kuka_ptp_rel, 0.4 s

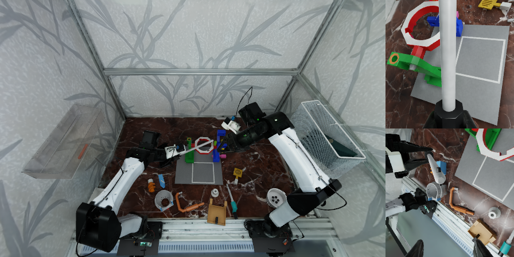R joints 27 93 112 -88 -34 14, 246 -74 323, 0 64 -77, 31 -73 -61, 50. L joints -14 73 60 -40 32 57, 292 138 196, 35 -63 -69, -94 -23 -27, 22. Camera -111 61 894, 64 -1 -77, -1 -100 0

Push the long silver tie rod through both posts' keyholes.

R: PTP_REL {A1 1.63, A2 3.45, A3 1.59, A4 -0.46, A5 -0.47, A6 1.26}
R: GRIP(49.8)
L: PTP_REL {A1 -6.09, A2 4.60, A3 1.41, A4 6.08, A5 4.33, A6 7.93}
L: GRIP(0.0)
